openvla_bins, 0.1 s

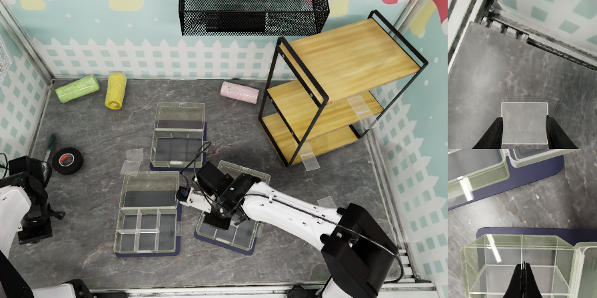R -31 179 820, -29 38 88, 27 -85 46, 1. L -492 213 769, -43 57 70, -42 -81 41, 47. Camera 863, 4 -47 -88

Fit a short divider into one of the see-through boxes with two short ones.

128 129 130 128 128 128 0 128 128 128 128 128 128 119
